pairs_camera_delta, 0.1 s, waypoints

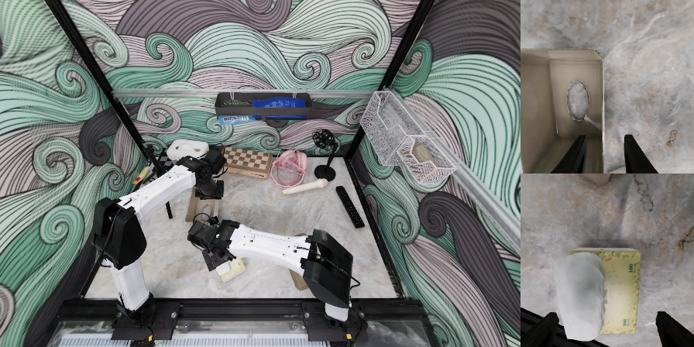R -118 278 680, -12 47 88, 88 -36 31, 92. L -187 92 791, -1 43 90, 100 -1 2, 35. Camera 799, 0 -65 -76

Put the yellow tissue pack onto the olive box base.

R: position x=-7 y=+31 z=+39 rotation rx=-0.5 ry=+0.2 rz=-0.1 grip=+1 | L: position x=-1 y=+28 z=+38 rotation rx=+0.2 ry=+0.1 rz=-0.3 grip=-1
